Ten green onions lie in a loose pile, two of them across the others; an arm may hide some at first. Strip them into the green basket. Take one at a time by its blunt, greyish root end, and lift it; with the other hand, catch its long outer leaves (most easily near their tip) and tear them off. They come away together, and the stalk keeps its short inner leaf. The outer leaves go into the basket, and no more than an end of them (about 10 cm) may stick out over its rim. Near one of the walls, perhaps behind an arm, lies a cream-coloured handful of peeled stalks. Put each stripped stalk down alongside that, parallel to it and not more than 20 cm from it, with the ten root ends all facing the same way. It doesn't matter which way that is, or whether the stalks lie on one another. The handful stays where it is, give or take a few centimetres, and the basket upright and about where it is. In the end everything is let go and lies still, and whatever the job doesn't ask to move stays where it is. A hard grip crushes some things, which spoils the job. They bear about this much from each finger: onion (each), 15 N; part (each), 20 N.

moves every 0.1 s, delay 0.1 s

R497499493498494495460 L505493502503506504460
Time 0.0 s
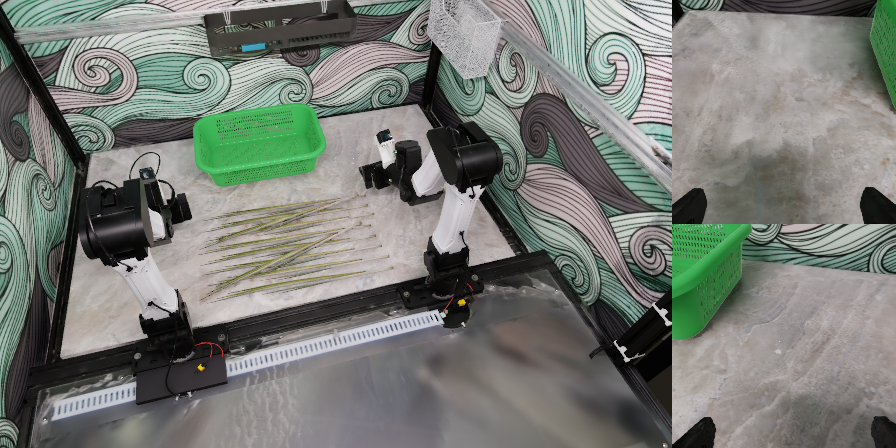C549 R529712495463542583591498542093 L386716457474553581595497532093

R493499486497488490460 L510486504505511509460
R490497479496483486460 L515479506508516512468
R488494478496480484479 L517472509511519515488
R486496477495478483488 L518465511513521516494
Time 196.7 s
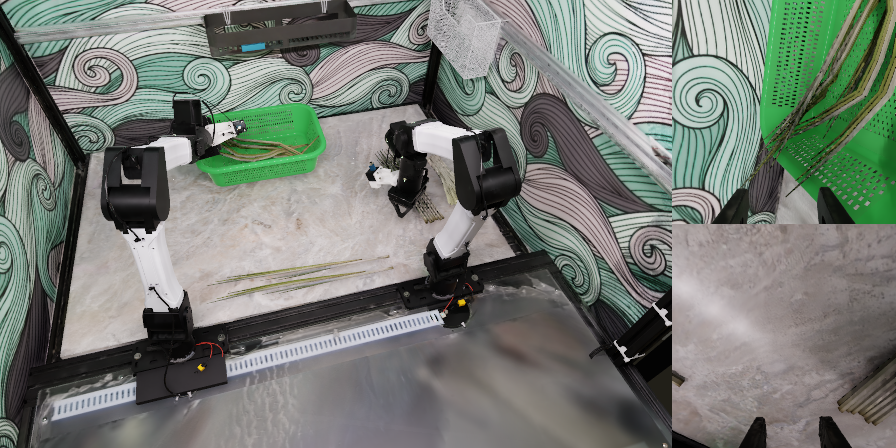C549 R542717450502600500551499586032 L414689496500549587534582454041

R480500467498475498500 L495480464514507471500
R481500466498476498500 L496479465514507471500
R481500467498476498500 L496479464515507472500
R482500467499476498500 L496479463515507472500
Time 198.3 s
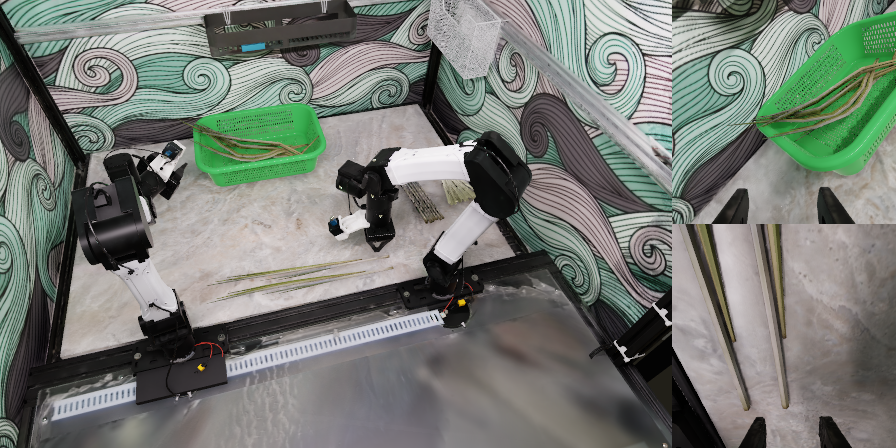C549 R523721427504600500488501599032 L401686469528519594578553466041

R499509497500491499500 L505495496502502500500
R501507498500493499500 L503497497
R501504498500495499500 L502499498
R502502498500496499500
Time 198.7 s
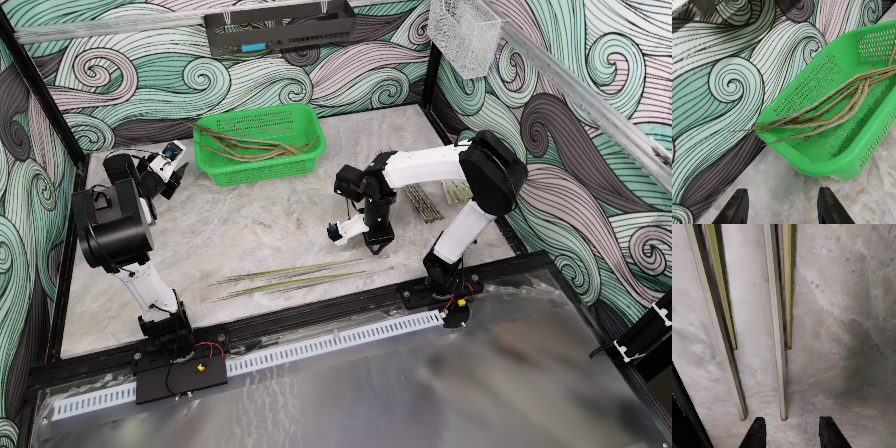C549 R522723426503600500483500598032 L403685468530517594577553466041

R502502498500497499500
R503502498500497499500
R503502498
R503501498
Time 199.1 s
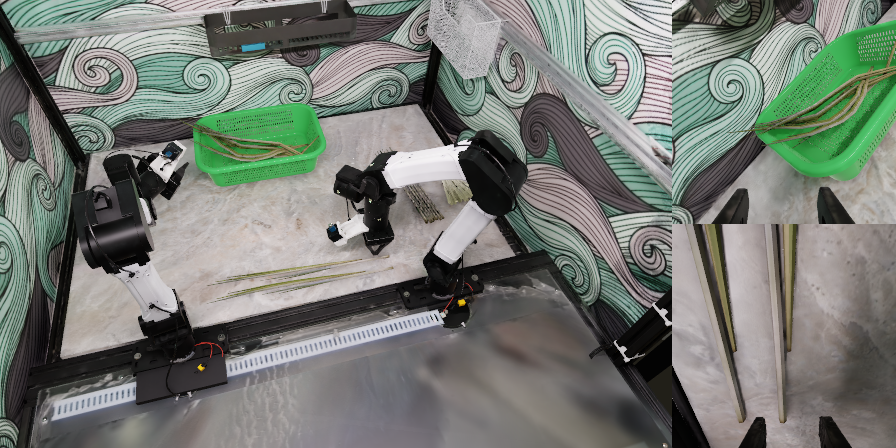C549 R522724426504600500481501598032 L403684468530517594577553466041

hold
hold
hold
hold
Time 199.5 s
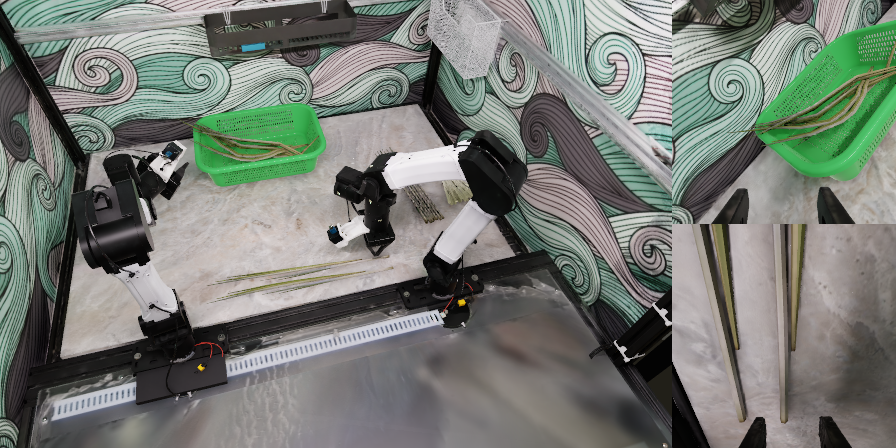C549 R522724426504600500480501598032 L403684468530517594577553466041

R501506499
R501511499
R500514499
R497510501
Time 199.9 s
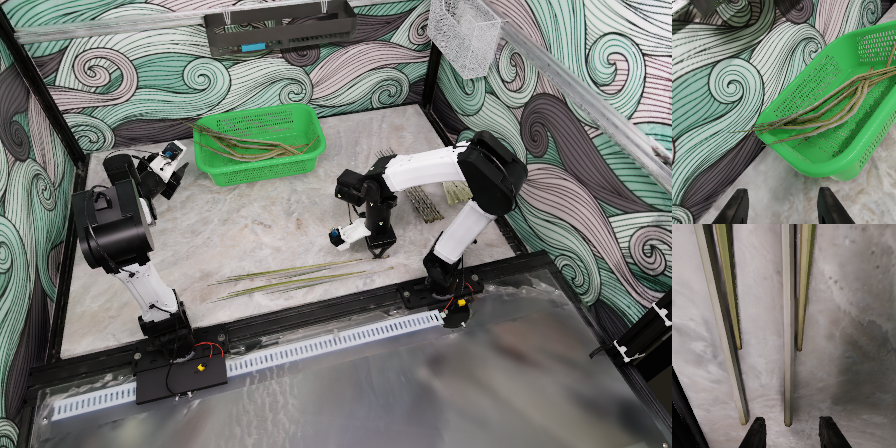C549 R524726425505600500479501598032 L403684468530517594577553466041

R495509502
R495509503
R497510502
R497511502
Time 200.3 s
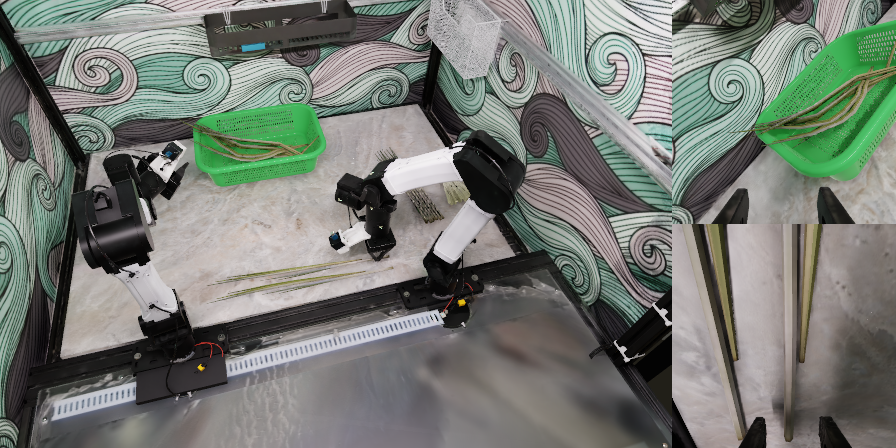C549 R523728425505600500479501598032 L403684468530517594577553466041

R497510502
R497508502
R497505502
R497503502
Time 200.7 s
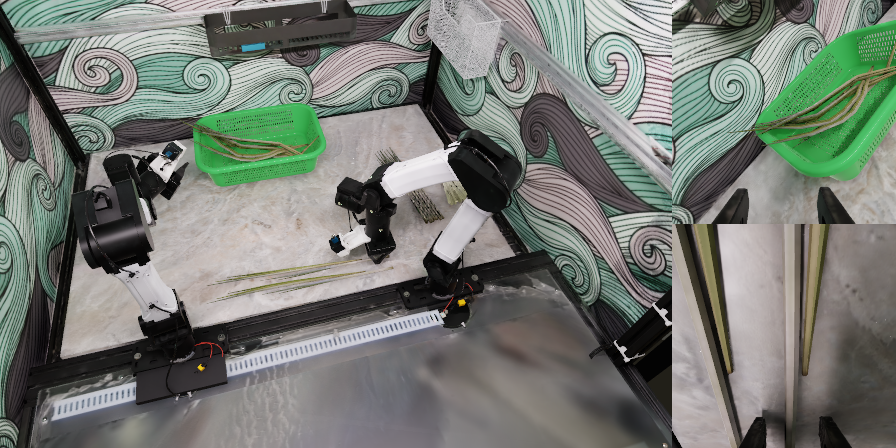C549 R523731425505600500479501598032 L403684468529517594577553466041

R497502501
R498502501
R499502500
hold
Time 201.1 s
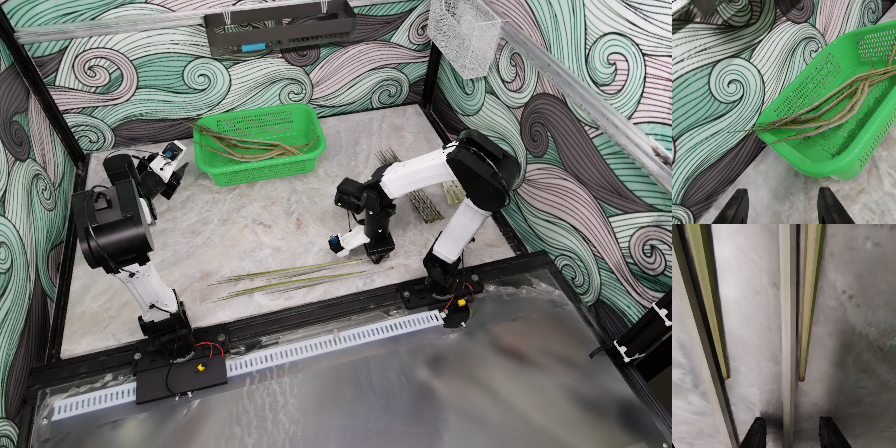C549 R523732425504600500479501598032 L403684468529517594577553466041

hold
hold
hold
R500500500499500499475
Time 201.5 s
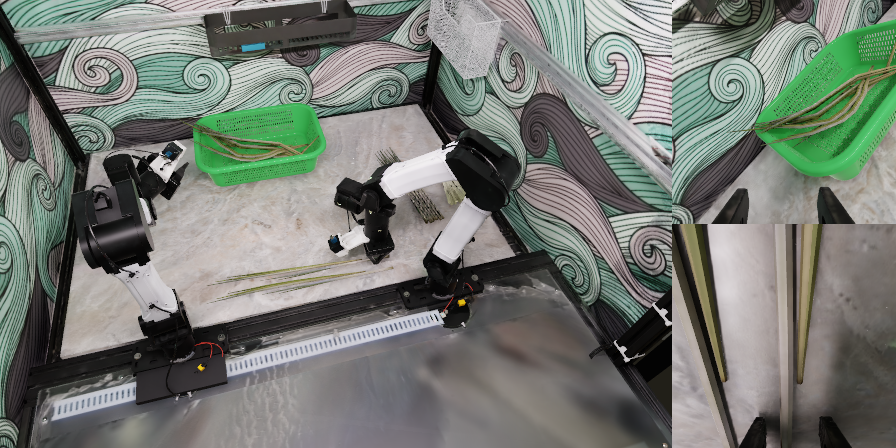C549 R523732425504600500479500598032 L403684468529517594577553466041

R500500500500500500475
R500500500500500500489
hold
hold
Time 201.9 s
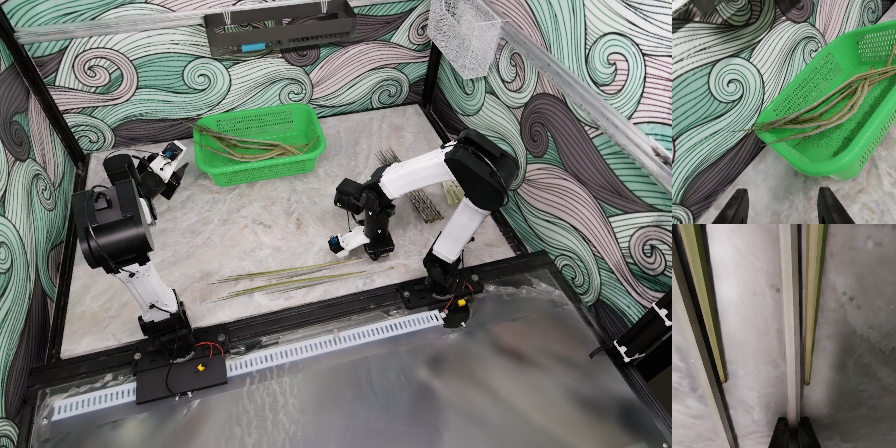C549 R523732425505600500479501598007 L403684468529517594577553466041

hold
R499484500500503503500
R499469500500507505500
R498457500500509507500
R497450501500511509500
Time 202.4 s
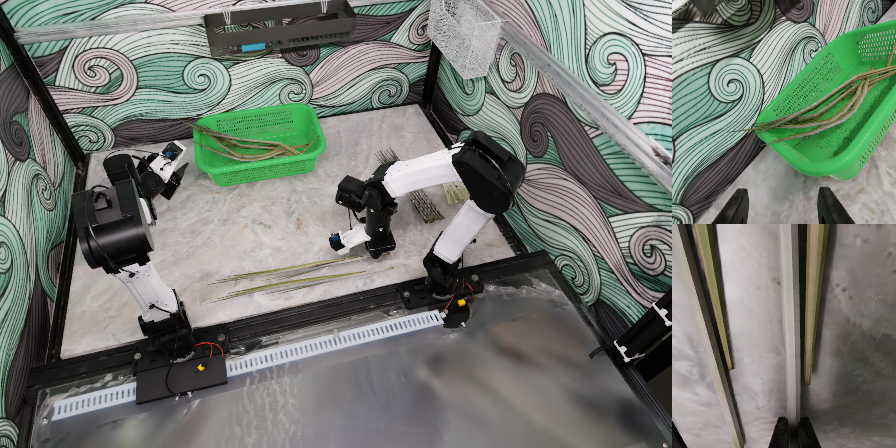C549 R523728425502600501482499598007 L403684468529517594577553466041

R499451500498512508500
R502453498497512506500
R500454501497512506500
R498454505497513507500
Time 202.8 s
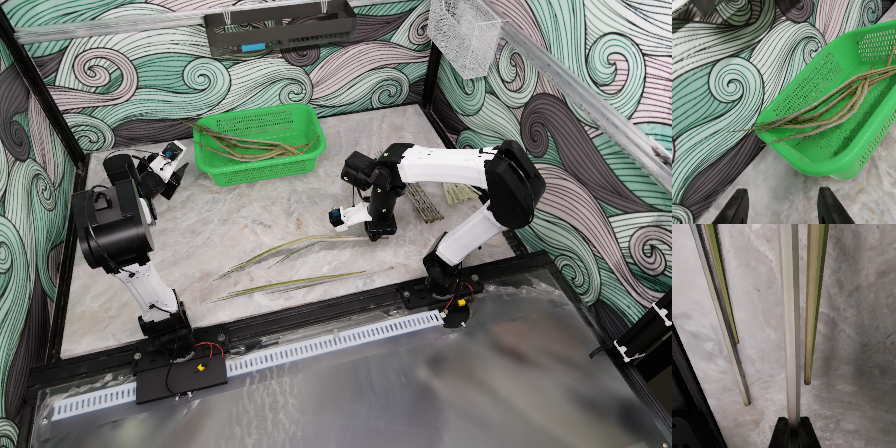C549 R521711428492600504494495600007 L403684468529517594577553466041

R496455508497513507500
R493457512498512508500
R490458514498512508500
R489461516498511508500
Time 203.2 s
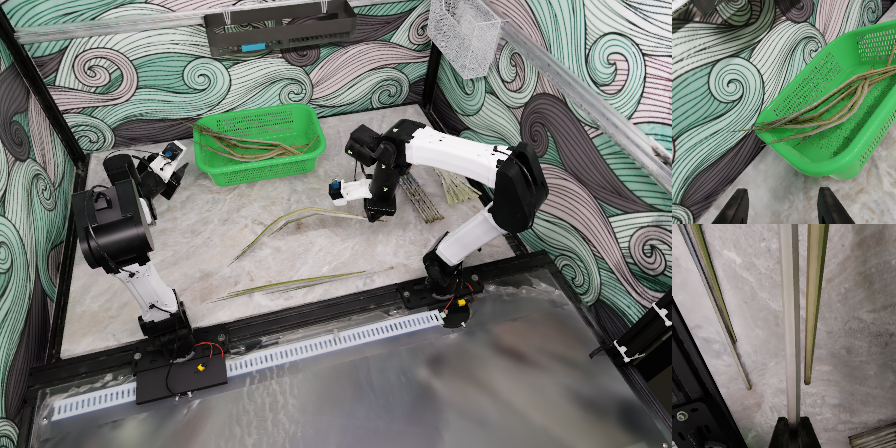C549 R519697433485599506508495600007 L403684468529517594577553466041

R487463520498511508500 L513498502
R486463522498511509500 L527497504
R485464523498511509500 L537495506
R483464524499511510500 L538495506
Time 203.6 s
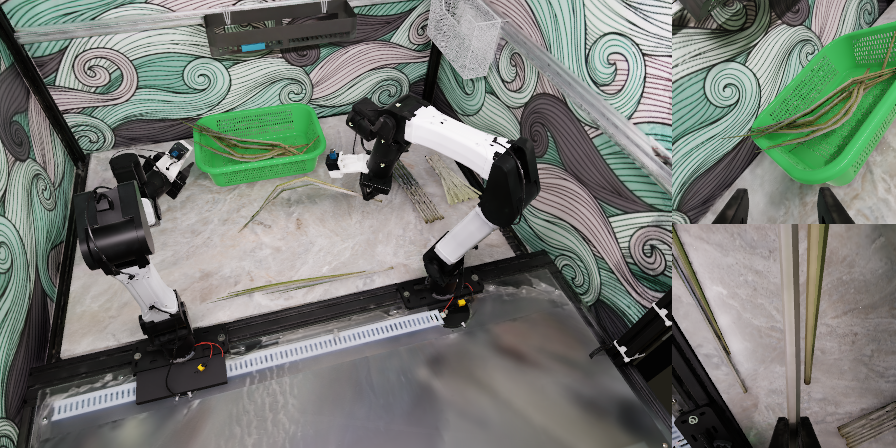C549 R516686440479597508520496598007 L411684469532517593576555464041

R483464524499511510500 L533496507499497498500
R483464525499511510500 L531497507499496498500
R483464526499512510500 L531497507499496498500
R483464525499511510500 L531496508499495498500
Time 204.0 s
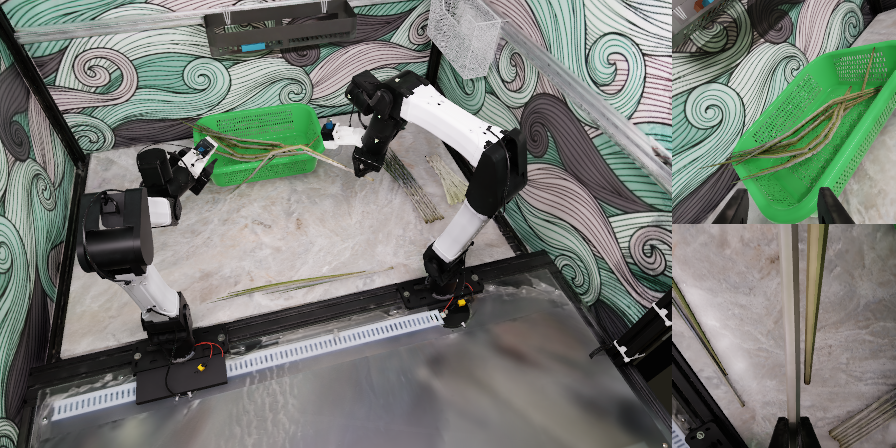C549 R511675449472595512531498595007 L424682470533518593575555463041

R485467523499511510500 L528495508499495498500
R489475517499508508500 L517494507500495498500
R493485509499505505500 L513491508501495498500
R496492503499503503500 L512489509502496498500
